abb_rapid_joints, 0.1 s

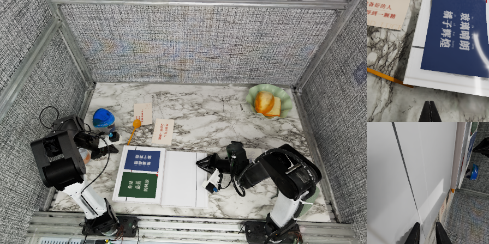R joints 30 105 25 47 -40 -113, 254 -33 36, 23 87 -44, 10 43 90, 18. L joints 27 105 67 -66 38 113, 285 331 76, 10 -63 -77, -99 -14 -1, 0. Camera -132 24 933, 56 2 -83, 4 -100 0
T_ROB_R: MoveAbsJ [30.5,104.8,24.7,46.5,-39.6,-112.9], vmax, fine, tool0;
T_ROB_R: g_MoveTo 18.5;
T_ROB_L: MoveAbsJ [26.9,105.4,66.8,-65.9,37.6,113.5], vmax, fine, tool0;
T_ROB_L: g_MoveTo 0.0;

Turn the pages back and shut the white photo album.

T_ROB_R: MoveAbsJ [30.4,105.1,24.6,45.2,-38.5,-113.0], vmax, fine, tool0;
T_ROB_R: g_MoveTo 20.3;
T_ROB_L: MoveAbsJ [27.2,106.2,66.2,-66.5,39.0,113.7], vmax, fine, tool0;
